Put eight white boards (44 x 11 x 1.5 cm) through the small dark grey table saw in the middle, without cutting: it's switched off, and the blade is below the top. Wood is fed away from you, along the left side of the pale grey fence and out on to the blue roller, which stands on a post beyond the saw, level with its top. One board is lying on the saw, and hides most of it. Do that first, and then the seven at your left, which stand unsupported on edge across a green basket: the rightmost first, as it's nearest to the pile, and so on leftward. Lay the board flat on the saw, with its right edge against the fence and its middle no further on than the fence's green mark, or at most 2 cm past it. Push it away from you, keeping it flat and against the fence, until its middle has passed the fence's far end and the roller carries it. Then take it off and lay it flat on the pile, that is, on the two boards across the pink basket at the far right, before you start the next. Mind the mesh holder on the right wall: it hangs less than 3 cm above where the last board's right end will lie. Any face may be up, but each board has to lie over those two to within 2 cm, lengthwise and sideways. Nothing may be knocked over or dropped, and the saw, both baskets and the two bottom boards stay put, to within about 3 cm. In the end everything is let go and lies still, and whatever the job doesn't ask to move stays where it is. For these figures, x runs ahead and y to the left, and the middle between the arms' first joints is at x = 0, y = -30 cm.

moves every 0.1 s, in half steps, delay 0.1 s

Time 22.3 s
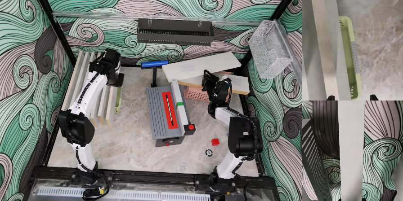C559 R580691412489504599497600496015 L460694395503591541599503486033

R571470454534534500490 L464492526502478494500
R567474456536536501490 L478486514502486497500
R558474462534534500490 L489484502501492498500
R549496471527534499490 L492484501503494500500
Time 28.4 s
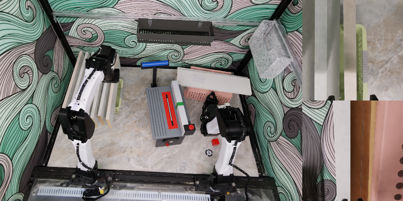C559 R597720397535502594500600498009 L455693399501591542600501497033

R504500522 L498528499
R506500533504500501500 L500534497
R508508537 L499530502
R508520535 L499528502
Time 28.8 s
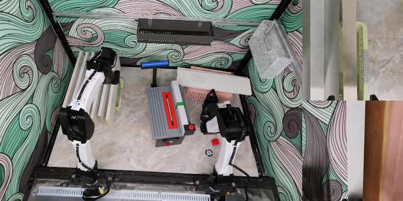C559 R596716400535498594499600503009 L455697399500591541600501497033

R508526535 L499524502
R509526536493500500500 L500522500
R511528537493500500500 L499520502
R514530536491500499500 L500520500
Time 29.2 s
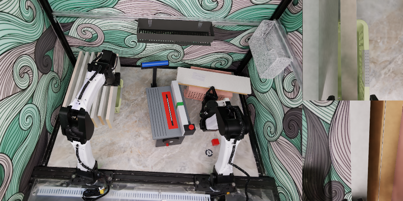C559 R596716404535496594499600505009 L455701399501591541600501497033

R513532531491500499500 L500518500
R512532525491500499500 L500516497
R509532509490500500500 L500512497
R506532495488500499500 L500512497
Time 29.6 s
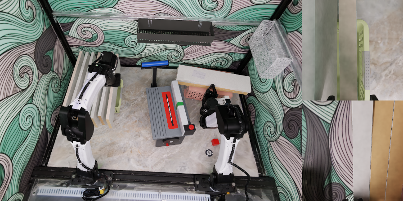C559 R597715408535495594499600505009 L455703399501591542600501497033

R495522472490490498500 L498510496
R488512455490482498500 L498508496
R486492454494480498500 L499508494
R486464468503478500521 L499506494
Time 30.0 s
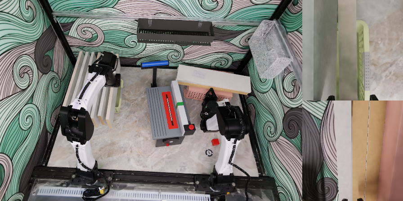C559 R595719402530501595500600499009 L455703400501591542600501497033

R485460480504480501521 L499506494
R485472482501482498511 L498506496
R488482486498484499500 L500504497
R491492489496486499500
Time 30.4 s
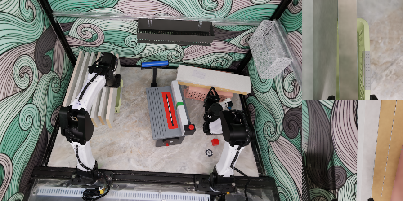C559 R593712398521498598499600503029 L455704399501591542600501497033

R495500489494488498500
R497504491494490498500
R497504491494490498500
R496502492494490498500
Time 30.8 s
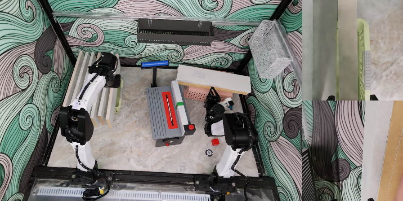C559 R591709396515497599499600503029 L455704399501591542600501497033

R497502493494494498500
R500506497494496498500
R503514500493498500500
R504516501493498500500
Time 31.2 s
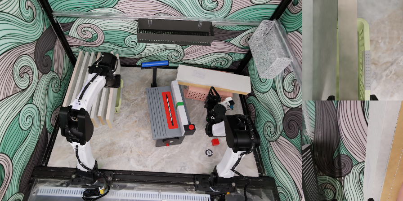C559 R590707395512497599499600504029 L455704399501591542600501497033

R507516500493500500500
R507514500493500500500
R507512500
R503508500
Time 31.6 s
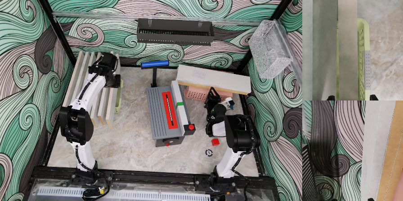C559 R590709395511499599499600501029 L455704399501591542600501497033

hold
hold
hold
hold
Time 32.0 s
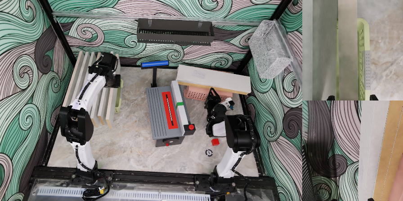C559 R591709395511500599499600500029 L455704399501591542600501497033

hold
L497500500500500500493
L494502501500500500493
L496500499500500500470
L497500500500500500473
L499498502500500500486
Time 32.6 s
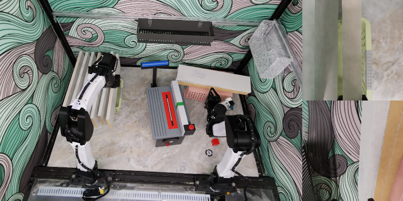C559 R591709395511500599499600500029 L454704399500591541600501498015

L499498502501500498486
L499498502501500498486
L502472501
L502446501
L507416500
L514392508506500499490
L513414516511500498490
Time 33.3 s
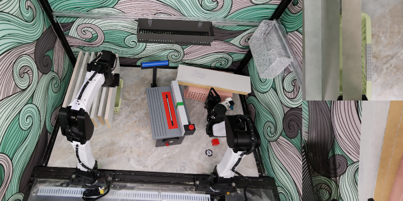C559 R591709395511500599499600500029 L454699397500592538600501497015

L509446511508500499490
L505482506
L507488507
L507482517508498499490
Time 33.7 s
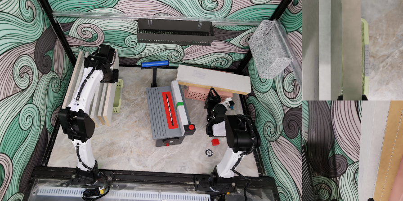C559 R591709395511500599499600500029 L454692396500593538600501497015

L510476524514500498490
L510476524514500498490
L508480520511498498490
L506484516508498499490
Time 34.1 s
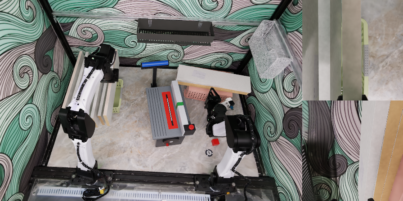C559 R591709395511500599499600500029 L454691397500592539600501497015

L502494511
L498502506
L497506500
L497504500
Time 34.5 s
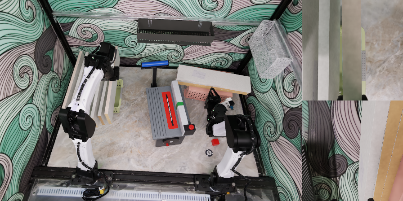C559 R591709395511500599499600500029 L455689399501591542600500498015

L498504499
L498504499
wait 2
L510492485500500486490
L524482473501502471490
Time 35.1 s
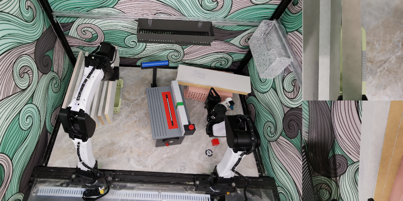C559 R591709395511500599499600500029 L455690399500591542600500498015

L532466454501502457490
L540440435504502449490
L540412425510500441490
L544402423512498438490
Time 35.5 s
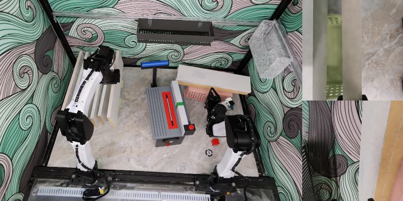C559 R591709395511500599499600500029 L459690394513591539599486499015

L550406421513500433490
L557414418509502431490
L564420415506502429490
L568416416507504427490
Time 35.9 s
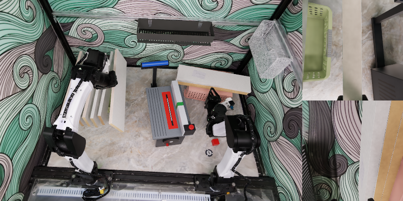C559 R591709395511500599499600500029 L463680382534583544592461502015

L573414419509504428490
L575412423510504429490
L566422444511506442490
L569424446512508440490
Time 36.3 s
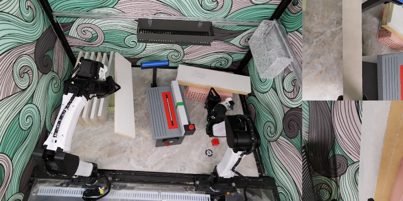C559 R591709395511500599499600500029 L468672370551572547579439507015

L576426443513508439490
L568436452513510446490
L574428447516510443490
L580420448521508439490
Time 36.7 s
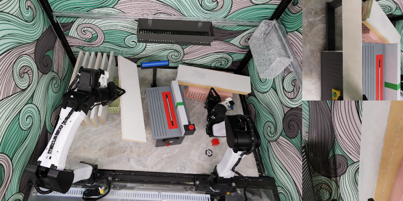C559 R591709395511500599499600500029 L475669363562560550566425508015

L566428461519508448490
L572426460521506446490
L576422465524504444490
L587436463526500442490
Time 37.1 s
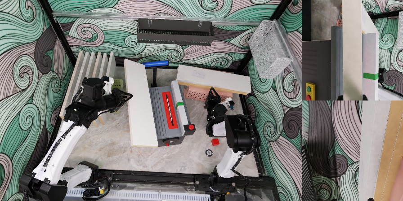C559 R591709395511500599499600500029 L485667356572546552550414507015

L592436459524502441490
L589440474526500445490
L581440488525496449490
L575448504527496458490
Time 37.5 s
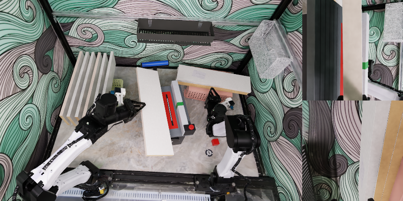C559 R591709395511500599499600500029 L499672347579534550536407507015

L574456513525498464490
L552450519523498470490
L543456515521500473490
L541458511521500473490
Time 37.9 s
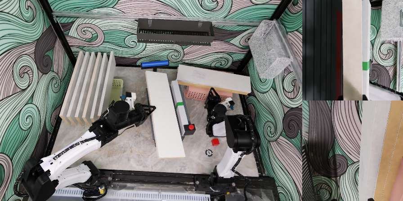C559 R591709395511500599499600500029 L510677347581530551532405506015

L541478507518502481490
L538502502511504488490
L527516497504506505519
L523536492497506522519
